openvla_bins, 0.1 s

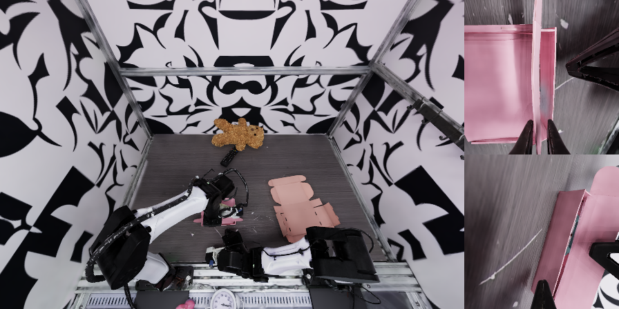R -19 321 725, -37 -25 89, -26 -89 -36, 0. L -73 266 720, 1 62 78, 3 78 -62, 16. Camera 802, 0 -62 -78

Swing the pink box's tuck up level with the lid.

128 128 128 128 128 128 0 128 128 128 128 128 128 43
